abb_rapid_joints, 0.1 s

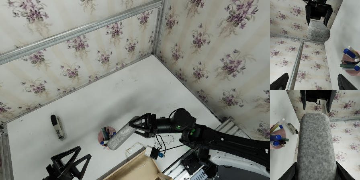R joints 30 63 27 35 -30 -87, 267 -62 257, 52 85 -2, 5 -1 100, 65. L joints -1 68 38 15 72 93, 279 139 264, 28 -96 -8, -20 2 -98, 92. Camera 151 1 757, 44 -28 -86, -54 -84 0
T_ROB_R: MoveAbsJ [30.1,63.3,26.8,34.6,-29.8,-87.1], vmax, fine, tool0;
T_ROB_R: g_MoveTo 65.2;
T_ROB_L: MoveAbsJ [-0.7,67.9,38.0,14.9,72.3,93.1], vmax, fine, tool0;
T_ROB_L: g_MoveTo 91.6;

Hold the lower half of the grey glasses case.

T_ROB_R: MoveAbsJ [30.1,61.6,26.1,36.9,-30.3,-88.3], vmax, fine, tool0;
T_ROB_R: g_MoveTo 54.5;
T_ROB_L: MoveAbsJ [-4.4,70.6,41.3,12.3,79.3,103.7], vmax, fine, tool0;
T_ROB_L: g_MoveTo 91.2;
